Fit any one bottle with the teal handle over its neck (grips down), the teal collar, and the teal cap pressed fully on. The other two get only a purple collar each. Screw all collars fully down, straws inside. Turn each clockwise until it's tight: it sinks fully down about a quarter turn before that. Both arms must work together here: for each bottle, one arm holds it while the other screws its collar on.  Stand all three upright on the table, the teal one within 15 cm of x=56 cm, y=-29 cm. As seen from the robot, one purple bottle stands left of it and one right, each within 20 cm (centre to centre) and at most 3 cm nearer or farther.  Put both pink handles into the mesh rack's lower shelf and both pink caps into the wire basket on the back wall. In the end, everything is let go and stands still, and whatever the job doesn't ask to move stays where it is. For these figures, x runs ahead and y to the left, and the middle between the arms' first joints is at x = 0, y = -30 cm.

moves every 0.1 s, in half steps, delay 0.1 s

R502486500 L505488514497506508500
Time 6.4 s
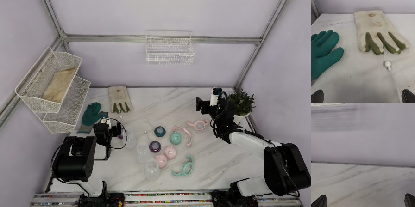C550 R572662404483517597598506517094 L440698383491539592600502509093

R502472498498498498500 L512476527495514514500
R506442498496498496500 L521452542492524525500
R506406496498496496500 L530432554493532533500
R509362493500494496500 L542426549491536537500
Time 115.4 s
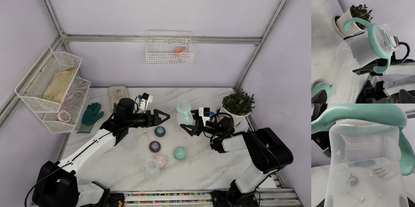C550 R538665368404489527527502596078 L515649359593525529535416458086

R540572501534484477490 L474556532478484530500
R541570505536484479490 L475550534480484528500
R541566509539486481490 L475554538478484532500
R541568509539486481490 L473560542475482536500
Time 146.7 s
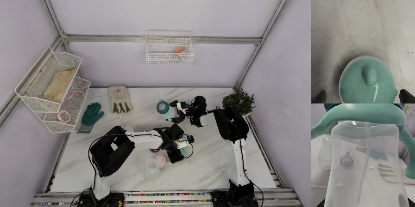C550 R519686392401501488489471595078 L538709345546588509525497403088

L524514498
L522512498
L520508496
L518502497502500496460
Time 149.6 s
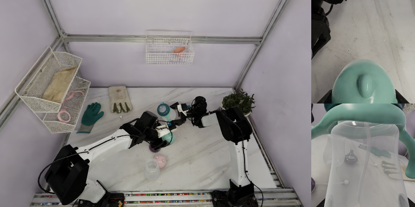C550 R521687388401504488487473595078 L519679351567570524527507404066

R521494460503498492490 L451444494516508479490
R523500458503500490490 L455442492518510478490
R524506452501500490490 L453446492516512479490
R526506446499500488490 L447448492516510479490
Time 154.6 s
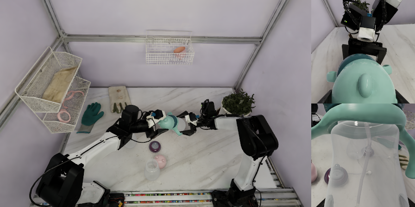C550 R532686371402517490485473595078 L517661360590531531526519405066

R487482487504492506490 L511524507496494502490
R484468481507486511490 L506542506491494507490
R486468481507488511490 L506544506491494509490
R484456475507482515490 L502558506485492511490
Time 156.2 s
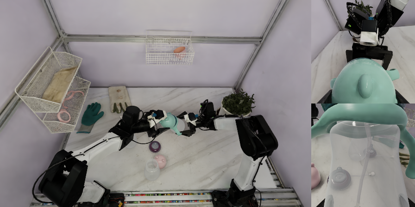C550 R531686370402517489485479597078 L519661361590528534528523407066

R478410448527464534490 L489610493466488525490
R478408450527464534490 L489610493464488525490
R478408450527464534490 L489610493464488525490
R478406452527462532490 L490610495464488525490
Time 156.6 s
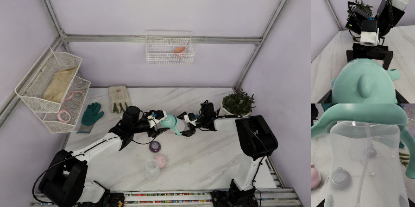C550 R531686370402516489486480597078 L519661361590528534528523407066

R480408449529462532490 L489610493464488525490
R480408449529462532490 L489610493464490525490
R480406451529462532490 L489608493464490525490
R478404454531462534490 L490606495466490525490
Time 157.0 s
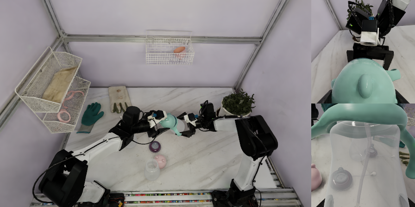C550 R531687369402516489486482597078 L519661361590528534528523407066

R478402456533462533490 L490604495466488523490
R479400458535464535490 L488602495466488523490
R479400458535464535490 L488602495466488523490
R477398460535464535490 L488604495466488523490
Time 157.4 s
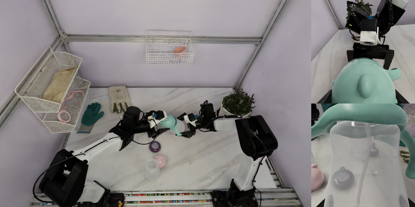C550 R531687369402517488485484598078 L519662361590529534528523407066

R479400458535464535490 L488604495466488523490
R478402456535464535490 L487604493466488523490
R478402456535462533490 L487606493464490523490
R478404454533462533490 L489606491464490523490
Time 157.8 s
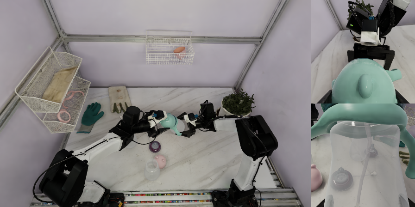C550 R531687369402516489486482597078 L519661362590528535528524407066

R478404454533462533490 L489606491464490523490
R478402456535462533490 L487604493464490523490
R479400458535464535490 L487604493464488523490
R479400458535464535490 L487604493464488523490
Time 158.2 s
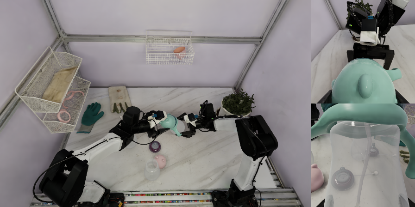C550 R531687369402517488485484598078 L519662361590529534528523407066

R479400460535464535490 L488602495466488523490
R481416469534470529490 L492582495469490519490
R484430479532476524490 L494564494473494516490
R484430479532476524490 L494566494473494516490
R487440489532482520490 L496550496479494512490
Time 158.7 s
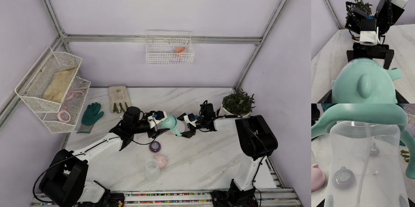C550 R531688368402517487485484598078 L519662361590529533527523407066

R488448497532484518490 L498536496481494510490
R490456501531488516490 L498526498485496507490
R490458503531488514490 L500524498485496507490
R493464507529492512490 L500518498486496505490
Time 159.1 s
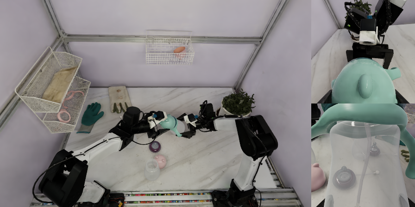C550 R531688368402518487484484597078 L519662361590529533527523406066

R493470509529492510490 L500512500488496505490
R495474512527494508490 L500506500490496503490
R497480514527496506490 L502502502490498503490
R497484516524500504490 L502496502492498501490
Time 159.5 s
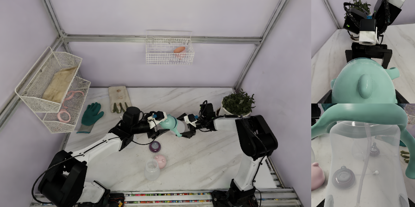C550 R531688368402518487484482597078 L518662360590530532526522406066

R499488516520500502490 L504494504494498500490
R499488516520500502490 L504496504494498500490
R499488514518500503490 L504496504494498500490
R497488514516500503490 L504496504494496500490
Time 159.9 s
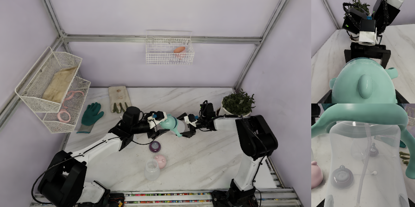C550 R531687369402518488484479596078 L519662360590530532526522406066

R497488514516500503490 L504496504494496500490
R497488512514500503490 L504496504494496500490
R497488512514500503490 L502496506494496500490
R497490510514500501490 L502498506
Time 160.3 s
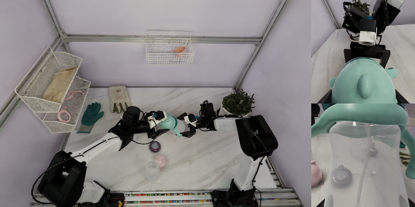C550 R531687369402518488484477596078 L519662360590530532526521406066

R497490508510498501490 L502498504
R496492506508498501490 L502500504
R496492502 L502498504
R496494498
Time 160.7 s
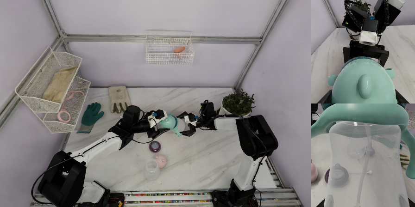C550 R531687371402518490485473595078 L519661360590531532527519406066

R496494498
R496494498 L496490498
R496494498 L489482493
R498496498 L481468485
R498496498 L472454482
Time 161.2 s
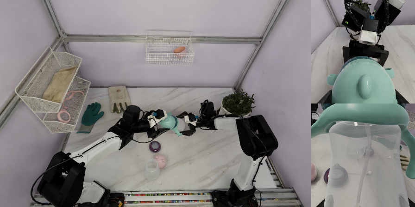C550 R531686371402518489484471594078 L518661360589532532527518406066

L468442476
R506504504494504498490 L464432479508502497490
R510510505492506497490 L460434479510504497490
R510510505492506497490 L458448477508504499490
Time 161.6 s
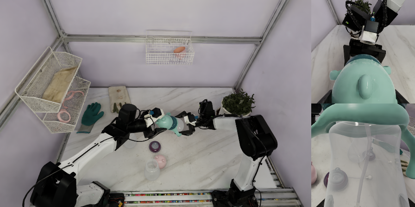C550 R529685370402516487482468593078 L514655357588533533529516406066

R508510501492506497490 L450484478504504506490
R506510502494504496490 L448508480503504510490
R506508500496504496490 L461510483505506510490
R504506500 L465514483505506508490
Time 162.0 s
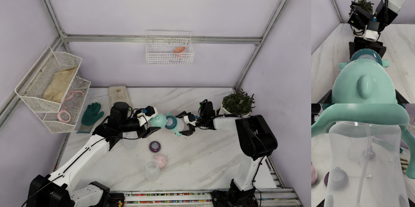C550 R530685370402517488483470594078 L506652356586536535531516406066

R502504498 L468514482507508507490
L469512484506506506490
L473512484506506506490
L481510485506508504490
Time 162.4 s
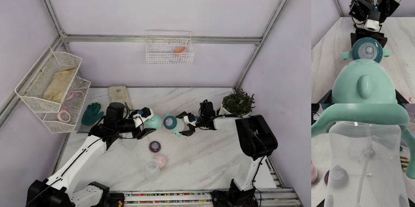C550 R530686370402518488484471594078 L501655355585540535531516406066

L483512485506508504490
L483512485504508502490
L483512485504506502490
L483512485506506502490
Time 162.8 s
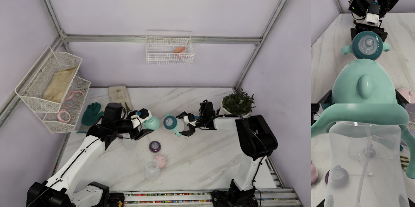C550 R530686370402518488484472595078 L499656355584542535531517406066

L483510485506506502490
L487506487506508502490
L493504489506508500490
L497500488506508498490
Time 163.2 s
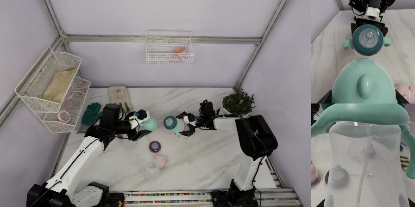C550 R530686370402518488484472595078 L497658354583544535531517406066

L499498490506506498490
L497498490506506498490
L497498490506506498490
L497498492506506498490
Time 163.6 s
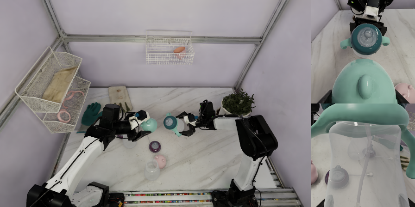C550 R530686370402518488484472594078 L497658354583544534530517406066

L500498494506504498490
hold
hold
L500494504
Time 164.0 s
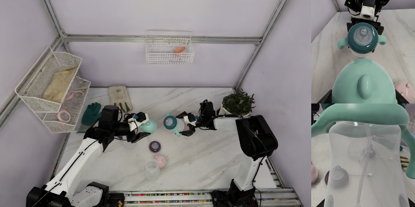C550 R530686370402518488484472594078 L496658352584543533528518406066

L500496506
L500498504
hold
hold
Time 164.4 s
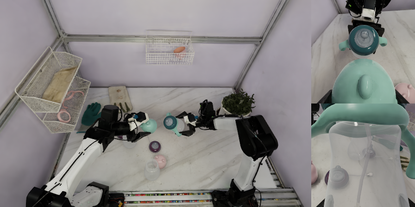C550 R530686370402518488484472594078 L496658353584542534528520406066

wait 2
L512492501496498504490
L526484504497498508490
L541470507495496512490
L553458510495494514490
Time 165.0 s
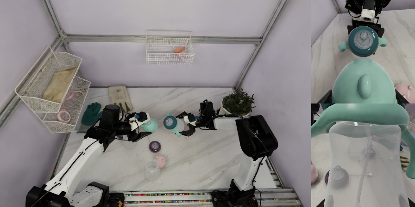C550 R530686370402518488484472594078 L499657352584543533527520406066

L551460514493490517490
L547468514489488519490
L539480515489486519490
L537486513489486517490
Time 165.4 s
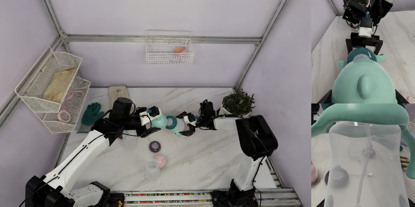C550 R530686370402518488484472594078 L508649353582548533525522406066

L529510516491488515490
L528526520491490511490
L524542524493490509490
L526544526496492504490
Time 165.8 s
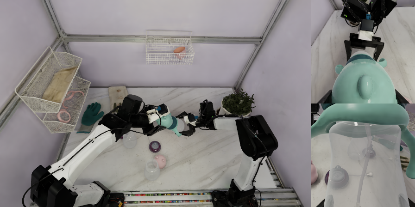C550 R530686370402518488484471594078 L514650355577554533526520406066

L524538526
L524536524
L522530522
L524524518
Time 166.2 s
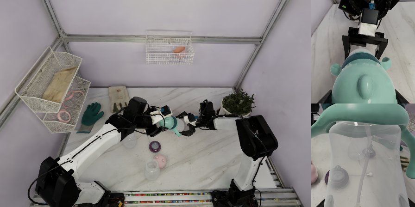C550 R530686370402518488484471594078 L516657358576556533528519406066

L519520517
L517518515
L513514509
L509512507
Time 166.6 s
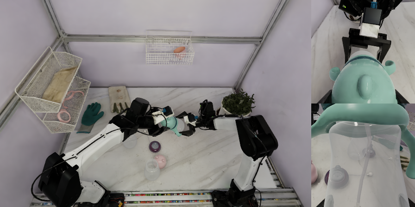C550 R530686370402518489484471594078 L519659360577554534528520406066

R495482490501492508490 L502532506495496508490
R490466481503486512490 L500550506491494513490
R493466483503486512490 L498550506491494513490
R490454477503484518490 L494562504487492515490
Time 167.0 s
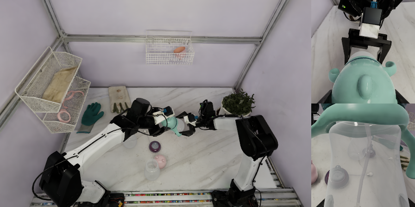C550 R530686370402518488484472595078 L519659360577554534527520406066

R488442473508480521490 L492570503485492517490
R485434469510476523490 L490578501483492519490
R485432467510474523490 L488582499482492522490
R485428465510474525490 L484586497480490524490
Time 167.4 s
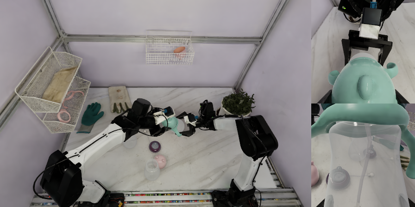C550 R530686369402517488484473595078 L520660360577554534527520406066

R485422463512472527490 L482592499480490524490
R485418461512470529490 L480596500478488526490
R483414457513468531490 L480602498476488528490
R482408453513466531490 L478608496474488530490
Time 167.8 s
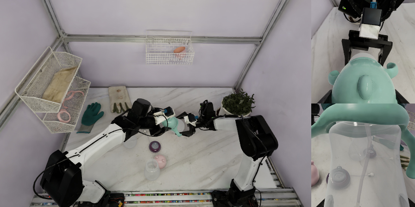C550 R530686370402517488484473595078 L520660360578553534527521406066

R482406451513464533490 L476610498474488530490
R482406451513464531490 L478610496474488530490
R482408451513464531490 L478610496474488530490
R482408451513464531490 L476610496474488530490
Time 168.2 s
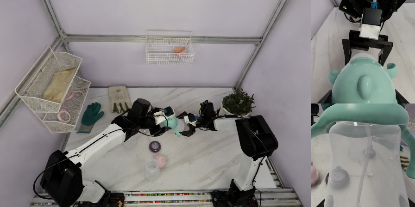C550 R530686370402517489484473595078 L520660360578553534527521406066

R482408451513464531490 L476610496474488530490
R482408451513464531490 L476608496474488530490
R482408451513464531490 L476608496474488530490
R482408451513464531490 L476610496474488530490
R482408451513464531490 L476610496474488530490
R482408451513464531490 L476608496474488530490
R482408451513464531490 L476608496474488530490
R485424461512470525490 L480590496478490526490
R488440471510478519490 L484572497482492522490
R488440473510478519490 L484572497482492522490
R488450481509482517490 L488558499485492517490
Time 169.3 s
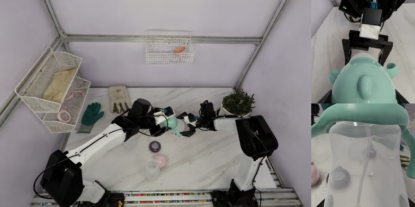C550 R531686369402517488484474595078 L520660360578553534527520406066

R491460487509486513490 L490546499489494515490
R493466491509488511490 L492536499491494513490
R493470493509490509490 L492534499491494513490
R496474496507492507490 L492526499493496511490
R496478500506494506490 L494520498495496508490
R498484504506496504490 L496514498495496508490
